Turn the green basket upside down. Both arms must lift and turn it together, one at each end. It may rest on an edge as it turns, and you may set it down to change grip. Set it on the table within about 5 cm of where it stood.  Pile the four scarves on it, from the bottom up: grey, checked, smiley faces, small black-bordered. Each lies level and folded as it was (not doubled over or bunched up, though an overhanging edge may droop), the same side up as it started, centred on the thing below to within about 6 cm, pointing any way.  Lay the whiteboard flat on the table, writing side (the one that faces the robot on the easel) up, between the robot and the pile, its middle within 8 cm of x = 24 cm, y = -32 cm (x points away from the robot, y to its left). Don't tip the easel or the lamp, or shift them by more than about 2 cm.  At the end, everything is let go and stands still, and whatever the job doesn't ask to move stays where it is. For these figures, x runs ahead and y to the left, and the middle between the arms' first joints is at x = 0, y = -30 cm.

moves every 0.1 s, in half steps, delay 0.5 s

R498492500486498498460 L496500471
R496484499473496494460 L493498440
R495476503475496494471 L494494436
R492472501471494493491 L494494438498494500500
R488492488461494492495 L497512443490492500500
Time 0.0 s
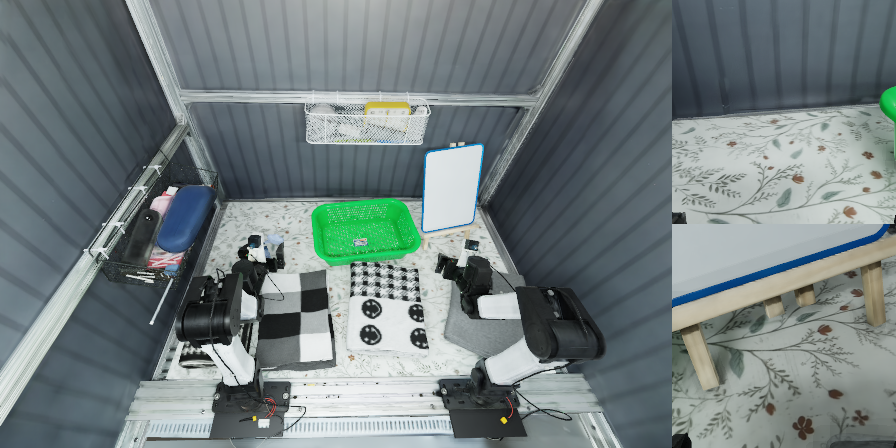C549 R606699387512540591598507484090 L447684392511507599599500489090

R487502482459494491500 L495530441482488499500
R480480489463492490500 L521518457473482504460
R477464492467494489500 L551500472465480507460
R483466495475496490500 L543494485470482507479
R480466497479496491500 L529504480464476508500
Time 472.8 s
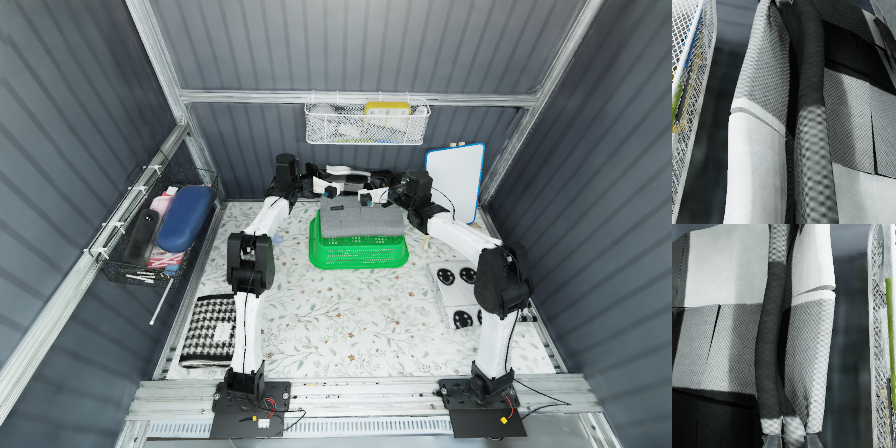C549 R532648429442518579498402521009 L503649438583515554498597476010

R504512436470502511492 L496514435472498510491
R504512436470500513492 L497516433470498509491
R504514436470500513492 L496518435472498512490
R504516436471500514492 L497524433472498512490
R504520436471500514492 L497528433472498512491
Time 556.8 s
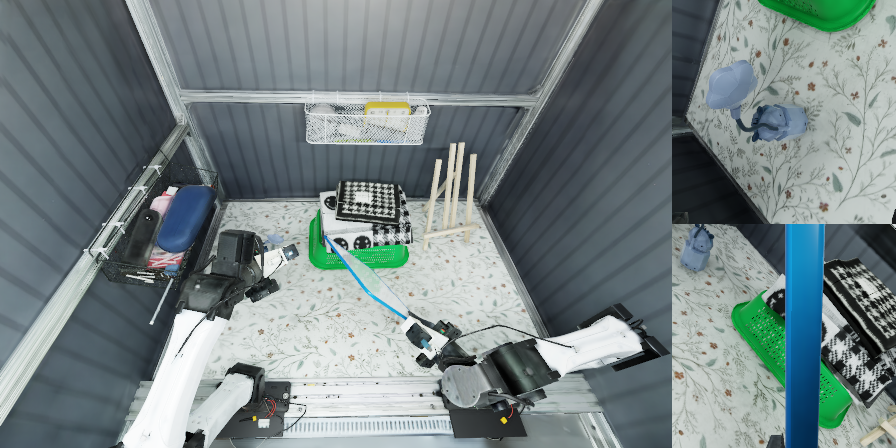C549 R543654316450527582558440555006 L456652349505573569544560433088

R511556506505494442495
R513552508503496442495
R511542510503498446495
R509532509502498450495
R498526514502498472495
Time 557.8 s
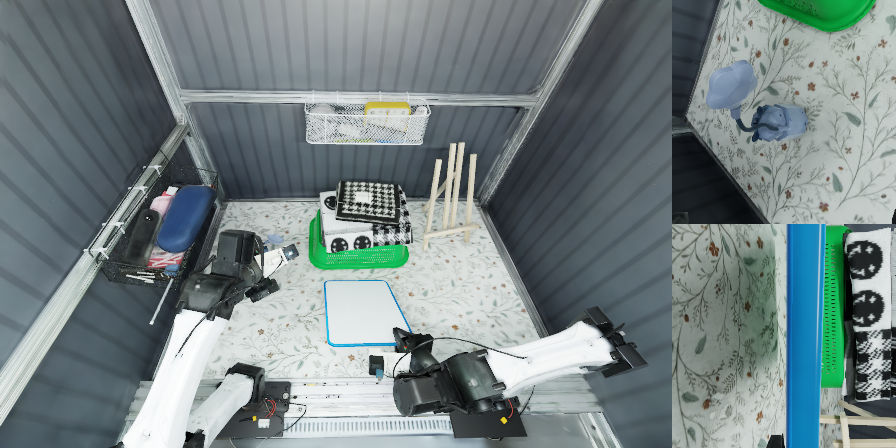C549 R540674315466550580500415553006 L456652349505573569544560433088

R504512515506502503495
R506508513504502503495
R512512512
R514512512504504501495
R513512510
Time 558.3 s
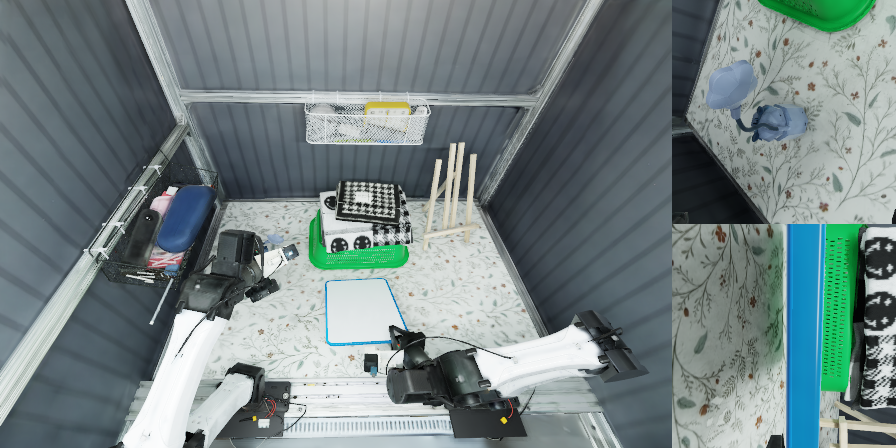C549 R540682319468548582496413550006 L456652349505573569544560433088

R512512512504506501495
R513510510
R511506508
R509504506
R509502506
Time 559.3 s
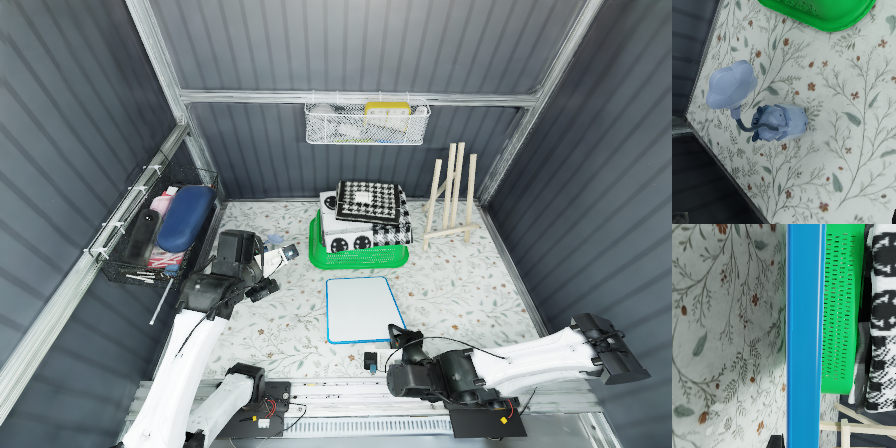C549 R540685322468547582496412548006 L456652349505573569544560433088

hold
hold
hold
hold
R500518490513502506495
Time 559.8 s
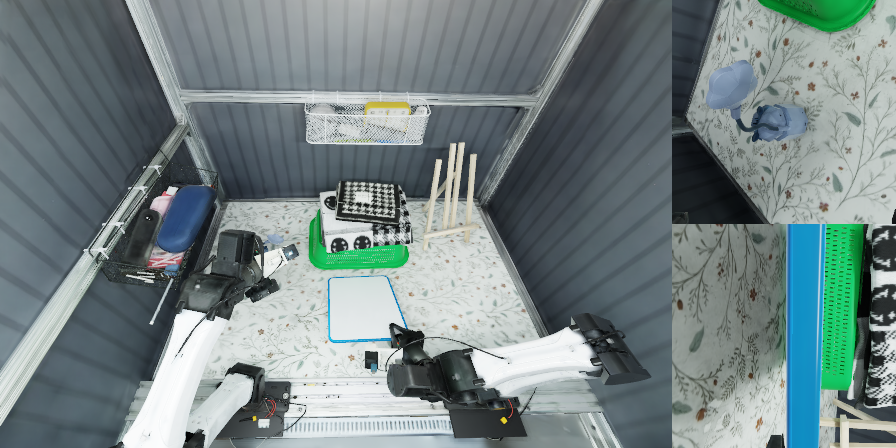C549 R541685322470546584497412547006 L456652349505573569544560433088

R497536479528506515495
R496552475533504511495
R490548472528502513495
R491538478519500509495
R495534483512498504495
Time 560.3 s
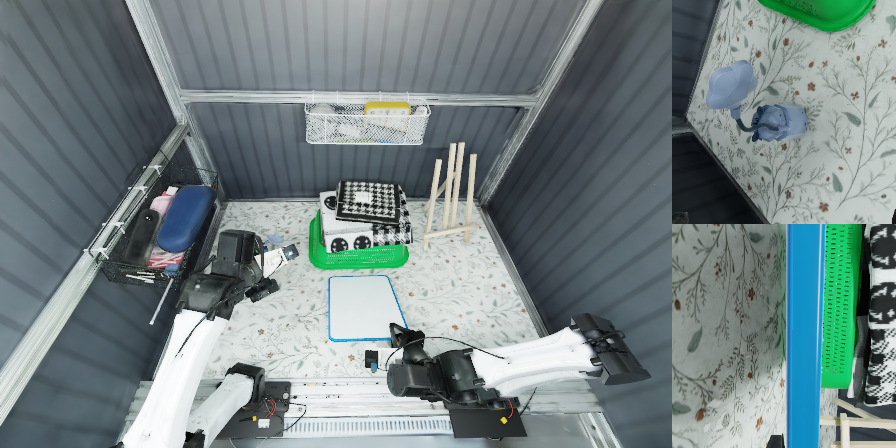C549 R541686323470545584498412547006 L456652349505573569544560433088

R498532486500496498514
R500532486489494490511
R501540482477492482515
R502552476464490474506
R500560472454490470512
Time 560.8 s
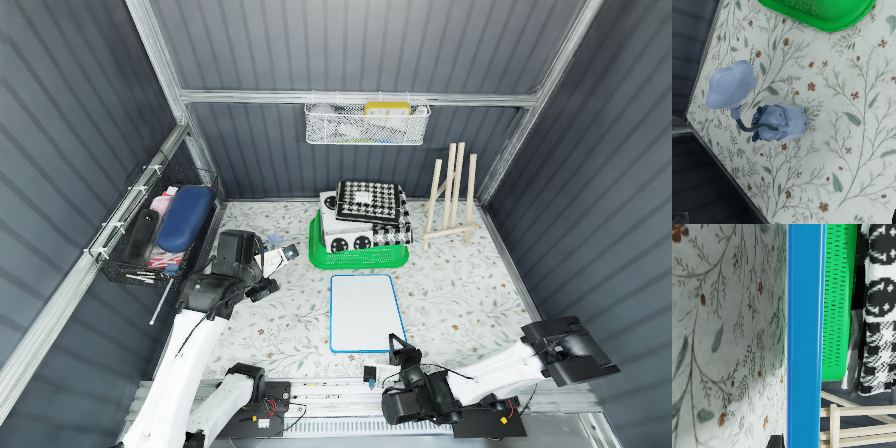C549 R542697319472529592498404529006 L456652349505573569544560433088

R499562469448490469509
R501562468448488469512
R505560470446488467508
R505554470450488470511
R501548470452486472507
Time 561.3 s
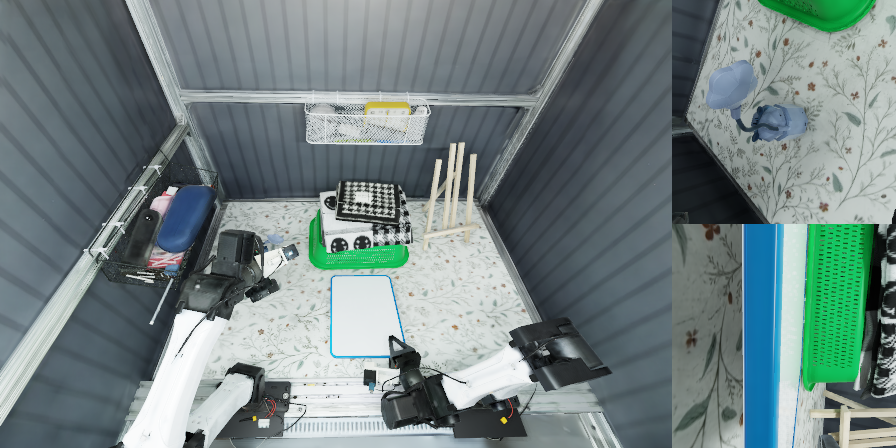C549 R542701317472537588494407537026 L456652349505573569544560433088

R502538472459488475510
R506530475465490478507
R509520467469492481500
R514514462470492483500
R520514451468494483500
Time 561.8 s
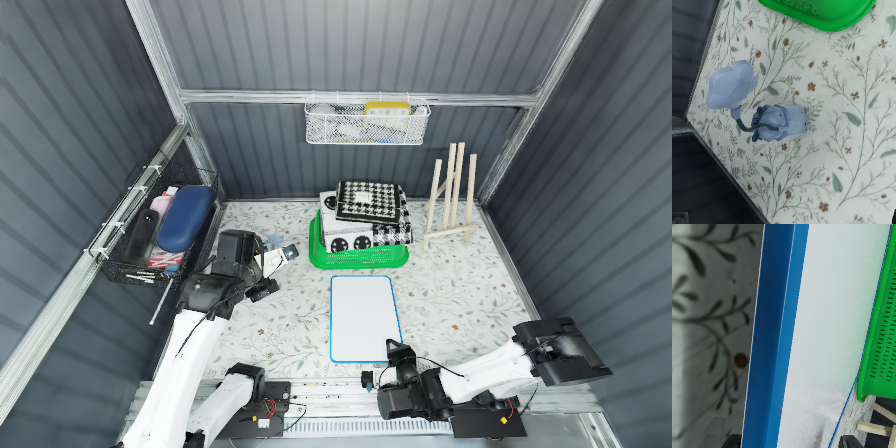C549 R542709315476558578485418556042 L456652349505573569544560433088

R525514445466496483500
R528508440468496483500
R534504439471498481500
R538480439477496480500
R540460440483492477500
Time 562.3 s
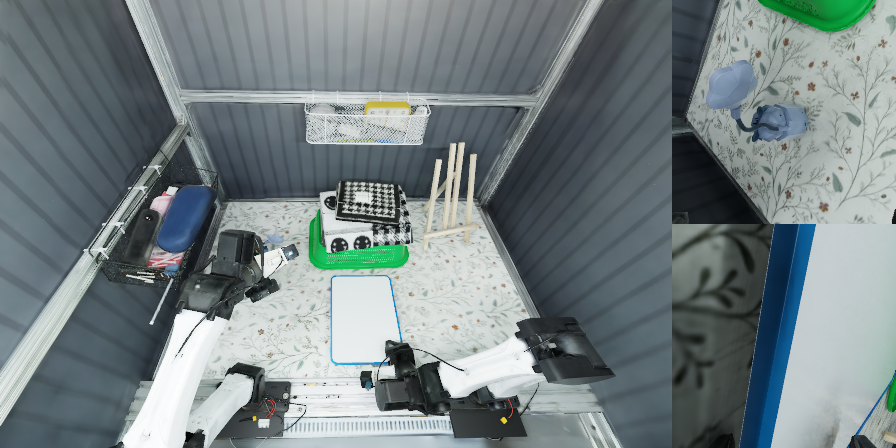C549 R543711314480570569480428567050 L456652349505573569544560433088

R528430462484492483500
R521410485484494487500
R517412505485498490500
R518422513486496488500
R524462504487492480500
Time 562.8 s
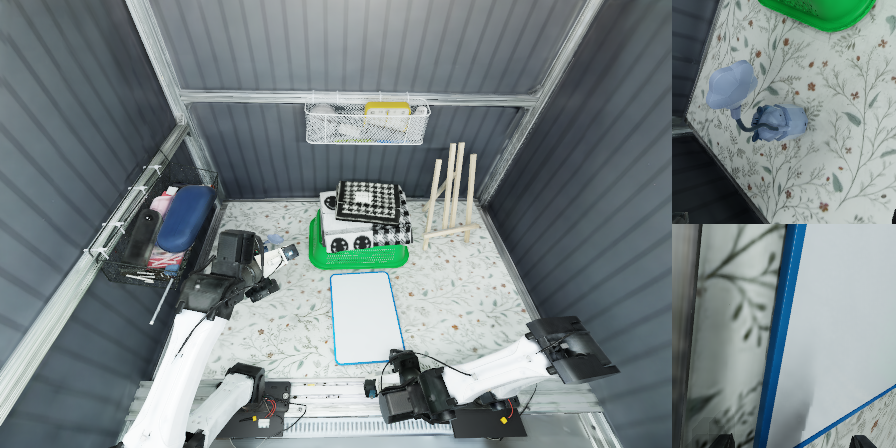C549 R545707305481575563477434572051 L456652349505573569544560433088

R526492492487490478500
R523510481487488478500
R519512481487488480500
R515512480486490484500
R513512480486490486500
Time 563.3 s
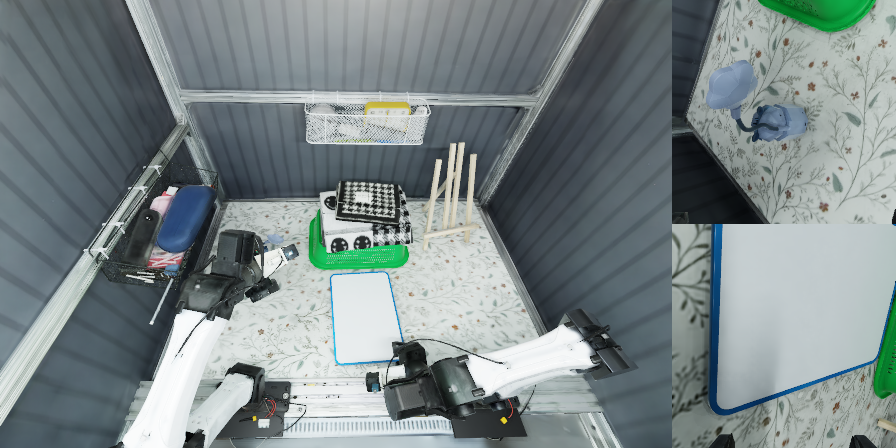C549 R543689308477575562483434573051 L456652349505573569544560433088

R511510482488492488500
R506506485489494492500
R504504490492498497500
R501502494
hold
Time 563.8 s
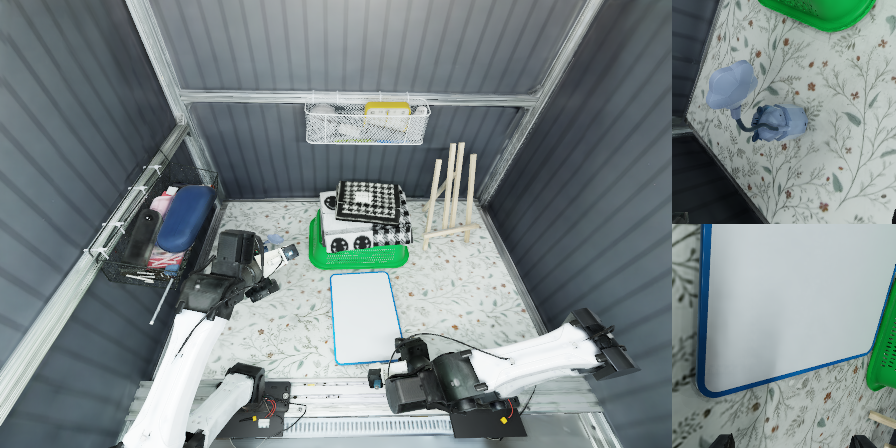C549 R545689308480577561478436573051 L456652349505573569544560433088

hold
hold
hold
hold
hold
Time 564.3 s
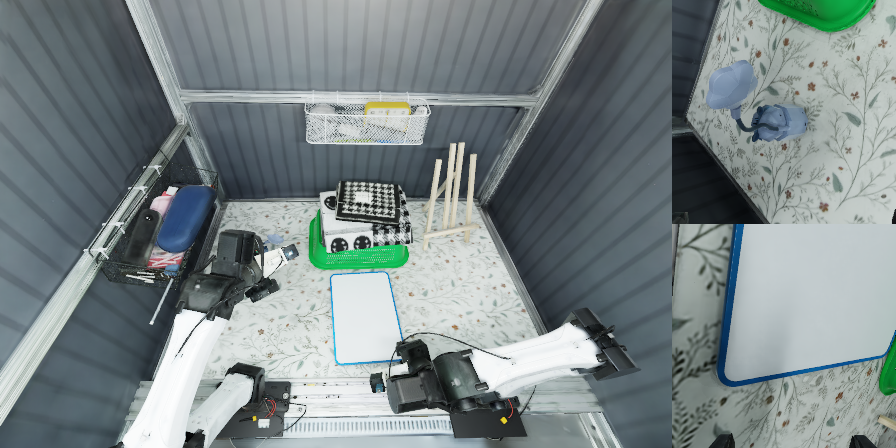C549 R546690306483581557473441576051 L456652349505573569544560433088

hold
hold
hold
hold
hold
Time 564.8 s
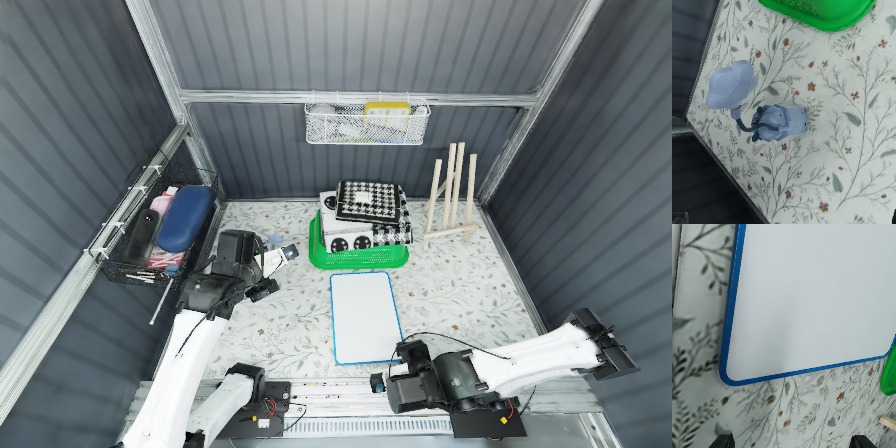C549 R546690306483581556473441576051 L456652349505573569544560433088

hold
hold
hold
hold
hold
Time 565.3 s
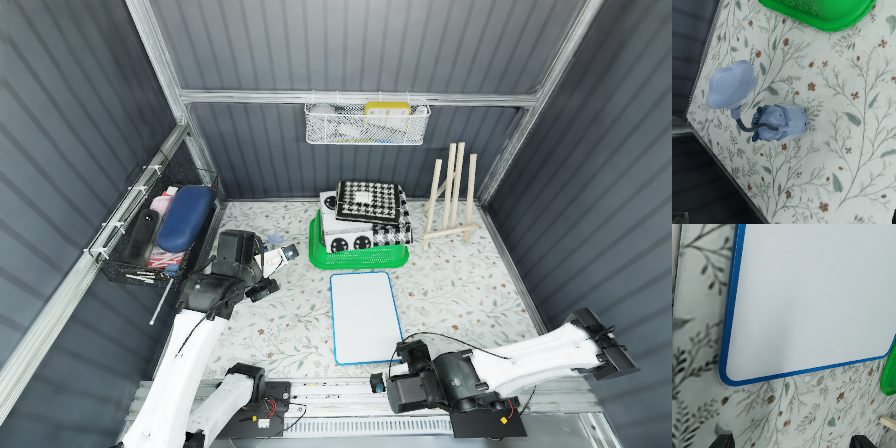C549 R546690306482581556473441576051 L456652349505573569544560433088

done
